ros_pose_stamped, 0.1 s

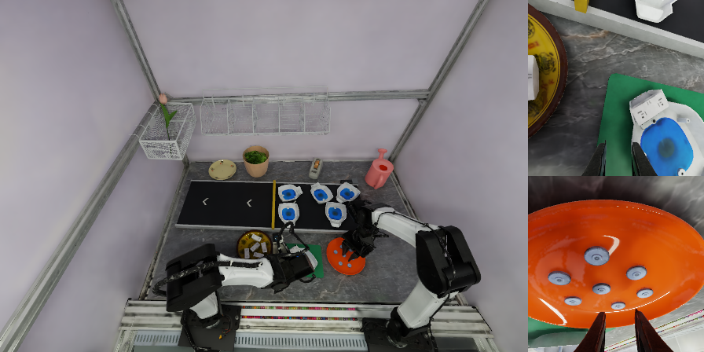R 233 -184 40, -26 22 -94, -77 -63 7, 25. L 201 57 50, 61 -9 -79, 16 -96 23, 21. Camera -100 89 894, 64 8 -76, 9 -100 -3
right_pose: {position: {x: 0.2333, y: -0.1842, z: 0.0397}, orientation: {x: -0.887, y: 0.428, z: 0.168, w: 0.043}}
right_gripper: {position: 0.0250}
left_pose: {position: {x: 0.2013, y: 0.0572, z: 0.0500}, orientation: {x: 0.938, y: 0.116, z: 0.315, w: 0.086}}
left_gripper: {position: 0.0213}

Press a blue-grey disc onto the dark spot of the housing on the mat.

right_pose: {position: {x: 0.2480, y: -0.1809, z: 0.0473}, orientation: {x: -0.896, y: 0.418, z: 0.136, w: 0.062}}
right_gripper: {position: 0.0253}
left_pose: {position: {x: 0.2064, y: 0.0532, z: 0.0589}, orientation: {x: 0.932, y: 0.126, z: 0.327, w: 0.095}}
left_gripper: {position: 0.0216}
